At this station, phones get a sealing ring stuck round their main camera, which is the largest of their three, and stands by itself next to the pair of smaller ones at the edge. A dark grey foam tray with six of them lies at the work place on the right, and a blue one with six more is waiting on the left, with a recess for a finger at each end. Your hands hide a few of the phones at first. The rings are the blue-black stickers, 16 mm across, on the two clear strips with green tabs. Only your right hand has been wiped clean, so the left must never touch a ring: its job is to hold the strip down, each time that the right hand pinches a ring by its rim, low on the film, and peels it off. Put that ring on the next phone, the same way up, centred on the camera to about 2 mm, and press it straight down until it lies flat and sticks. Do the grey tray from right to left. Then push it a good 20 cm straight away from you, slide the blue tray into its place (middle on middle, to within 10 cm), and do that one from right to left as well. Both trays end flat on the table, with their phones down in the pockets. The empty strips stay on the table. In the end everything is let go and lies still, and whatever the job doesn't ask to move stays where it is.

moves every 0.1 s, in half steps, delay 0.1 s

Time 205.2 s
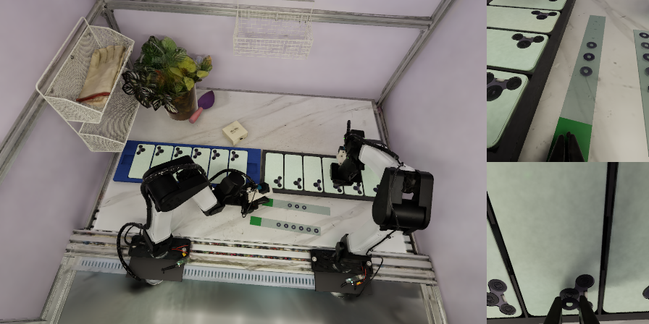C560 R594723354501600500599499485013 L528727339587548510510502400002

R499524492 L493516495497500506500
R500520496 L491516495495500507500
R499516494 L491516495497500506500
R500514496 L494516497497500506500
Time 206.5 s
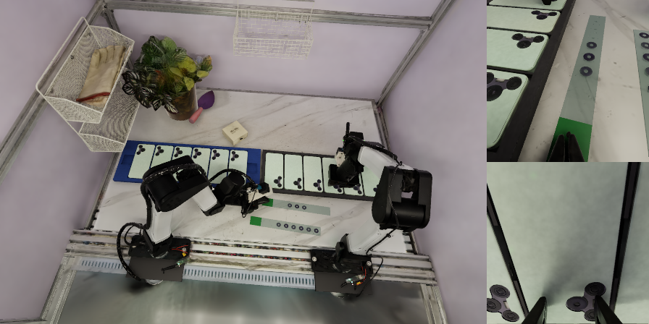C560 R593725354498600501599503485039 L528727339587548510510502400002

R511506493497502494500 L493516495497500506500
R511506493497502494500 L491516495497500506500
R512496495497502492500 L491516495497500506500
R512486495497502492500 L491516495497500506500
R512472495497502494500 L493516495497500506500
R512456497497502494500 L493516495497500506500
R486444485499502494500 L493516495497500506500
R457438474 L491516495497500506500
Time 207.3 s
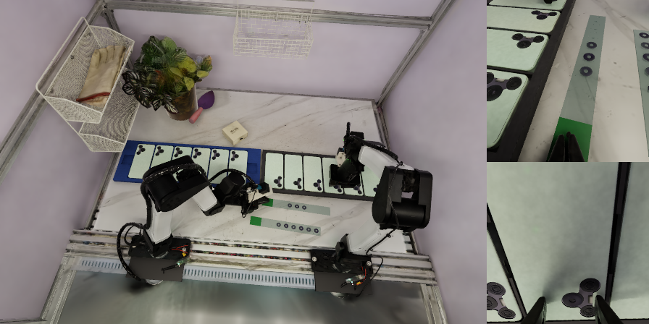C560 R594723353499600500599500484039 L528727339587548510510502400002

R440440462 L491516495497500506500
R427456451 L493516495497500506500
R425476439494504501500 L493516495497500506500
R423488436492506499500 L491516495497500506500
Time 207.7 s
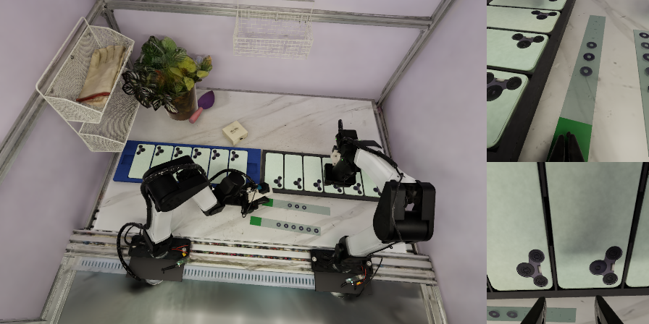C560 R583717349500600502599500487039 L528727339587548510510502400002

R445488451494508499500 L493516495497500506500
R447488455498510498481 L493516495497500506500
R443488454500510500481 L491516495497500506500
R434490448500508500490 L491516495497500506500
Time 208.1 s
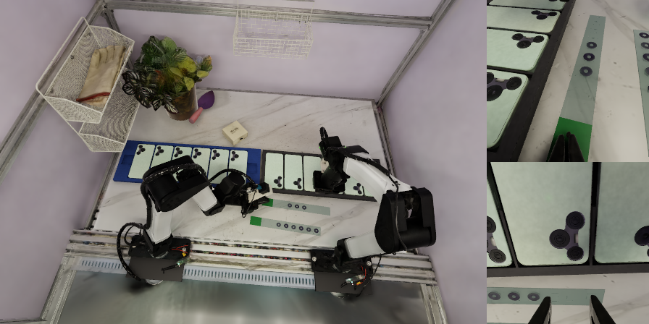C560 R573717342501600500599499487021 L528727339587548510510502400002

R446490459500508500500 L493516495497500506500
R463504472500510500500 L493516495497500506500
R478516478500510500500 L493516495497500506500
R480520482500508500500 L493516495497500506500
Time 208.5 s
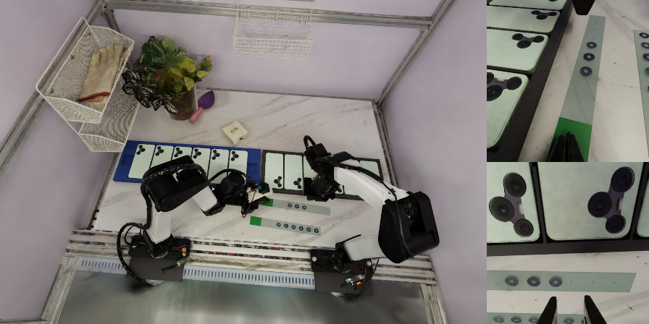C560 R566719336501600498599498486021 L528727339587548510510502400002

R481518490502506500500 L491516495497500506500
R482514498 L494516497497500506500
R486512497 L491516495497500506500
R487512495 L491516495497500506500
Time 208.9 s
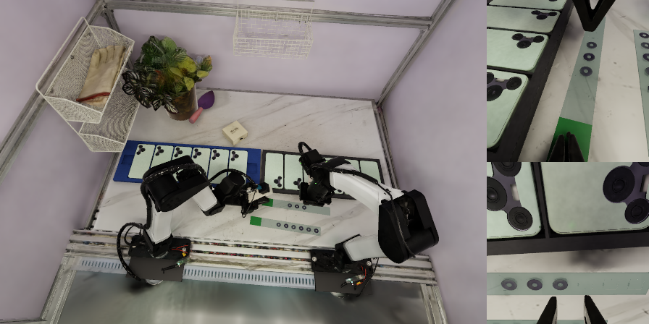C560 R564723335501600499599499485021 L528727339587548510510502400002

R487510495 L493516495497500506500
R487512493 L491516495495500507500
R489510495 L491516495497500506500
R492504497 L493516495497500506500
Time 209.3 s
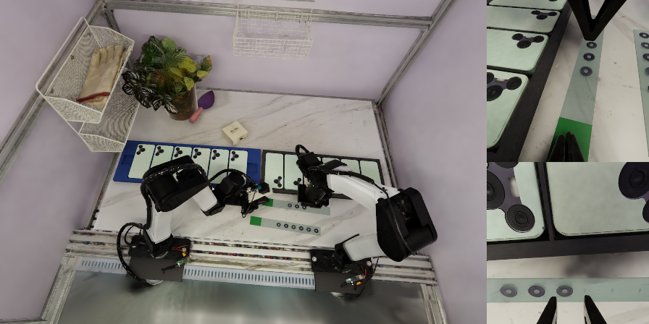C560 R563725334501600499599499484021 L528727339587548510510502400002

R494498499 L492516497497500506500
R496496498 L492516497497500506500
R496496496 L493516495497500506500
R495496494 L494516497497500506500
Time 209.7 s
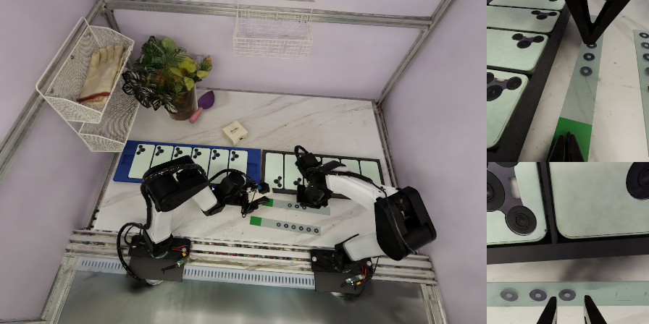C560 R562726334501600499599499484021 L528727339587548510510502400002

R498496496 L491516495495500507500
R500496498 L491516495495500507500
R500496500 L492516497497500506500
R500496500 L492516497497500506500
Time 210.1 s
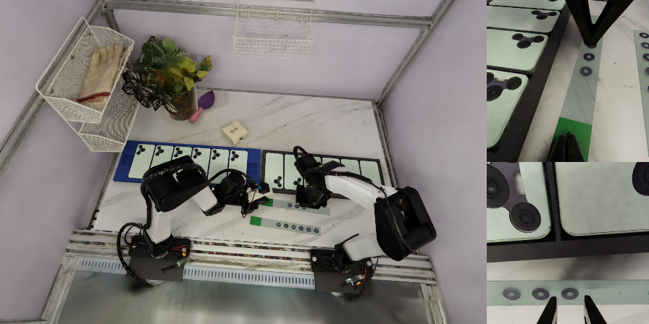C560 R562726334501600499599499484021 L528727339587548510510502400002

R500496500 L492516497497498506500
R502496500 L492516497497498506500
R502496500 L494516497497500506500
R500496502 L493516495497500506500
R500496502 L493516495497500506500
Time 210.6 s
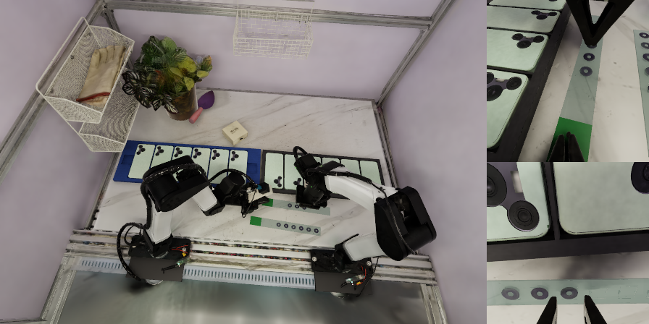C560 R562726334501600499599498484021 L528727339587548510510502400002

R498496502 L494516497497500506500
R498496504 L493516495497500506500
R498496504 L493516495497500506500
R498496504 L493516495497500506500
R498496504 L493516495497500506500
R498498504 L493516495497500506500
L493516495497500506500
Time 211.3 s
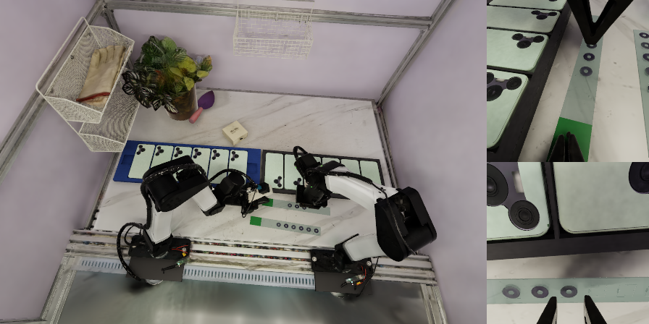C560 R562725334501600499599499484021 L528727339587548510510502400002

L493516495497500506500
L493516495497500506500
R500506498 L493516495497500506500
R500512498 L493516495497500506500
R500512498 L493516495497500506500
R502518496 L493516495497500506500
R501524494 L494516497497500506500
R503526492 L493516495497500506500
R503526490 L491516495497500506500
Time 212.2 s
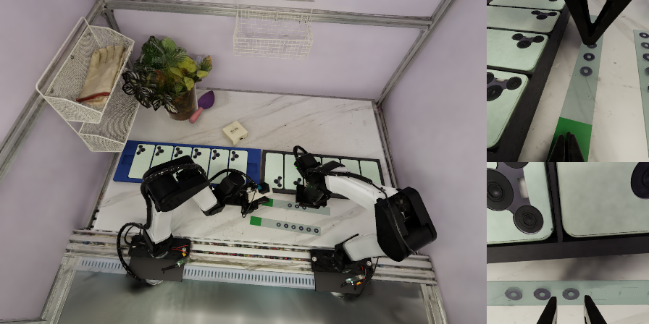C560 R562726334501600501599499484021 L528727339587548510510502400002

R503526490 L493516495497500506500
R503524490 L493516495497500506500
R505524489 L493516495497500506500
R505522487 L494516497497500506500
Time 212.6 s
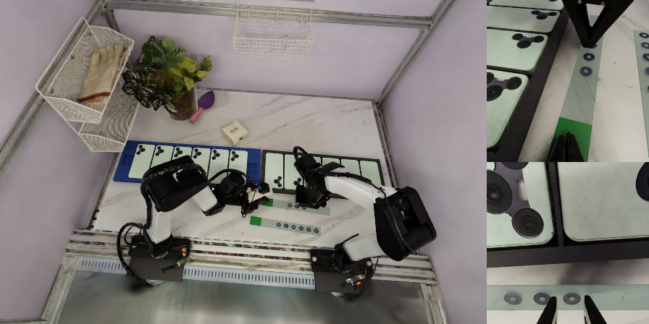C560 R561727335500600501599500484021 L528727339587548510510502400002

R505520487 L493516495497500506500
R505520487 L493516495497500506500
R505520487 L493516495497500506500
R505516487 L493516495497500506500
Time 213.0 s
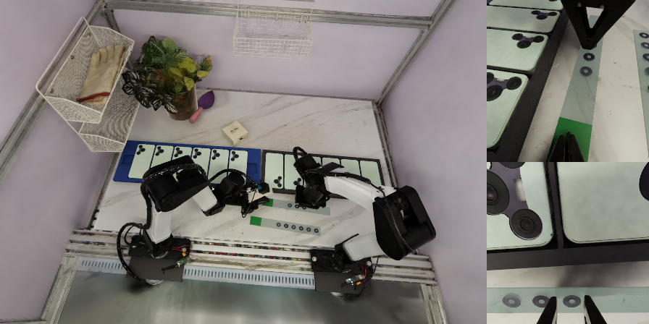C560 R562728334501600500599499484021 L528727339587548510510502400002

R503508494 L491516495497500506500
R502506496 L493516495497500506500
R502506496 L493516495497500506500
R502506496 L491516495497500506500
R502506496500498500488 L493516495497500506500
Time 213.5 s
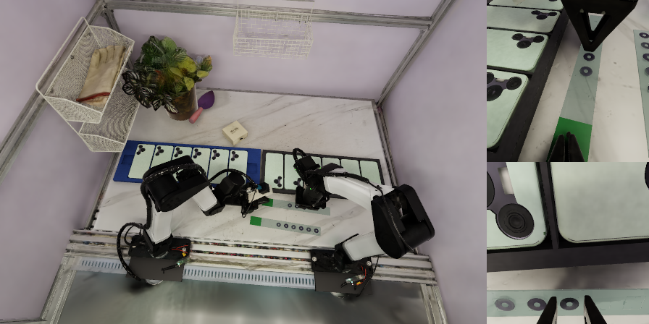C560 R562728334501600500599499484021 L528727339587548510510502400002

R502506496500498500488 L493516495497500506500
R502506496500500500494 L493516495497500506500
R501506494 L491516495497500506500
R501506494 L492516497497500506500
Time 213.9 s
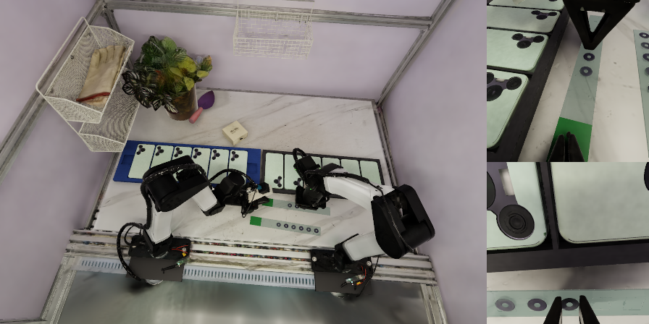C560 R562728334501600500599499484013 L528727339587548510510502400002

R501506494 L493516495497500506500
R500500498498498500504 L493516495497500506500
R500496500 L493516495497500506500
R500482500 L493516495497500506500
R500470500 L493516495497500506500
R503434508 L491516495497500506500
R505402514 L491516495497500506500
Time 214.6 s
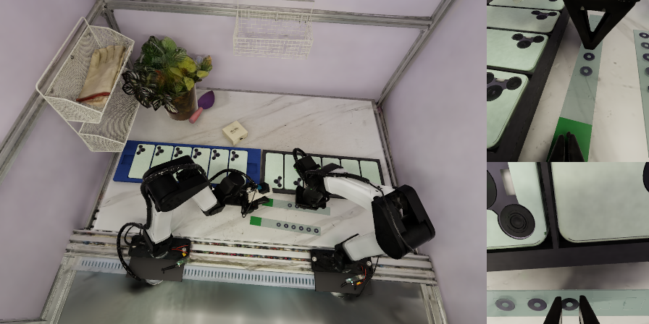C560 R562727334501600499599498484013 L528727339587548510510502400002

R520400534 L494516497497500506500
R537418548 L494516497497500506500
R542450536 L494516497497500506500
R542474538494496499500 L494516497495500507500
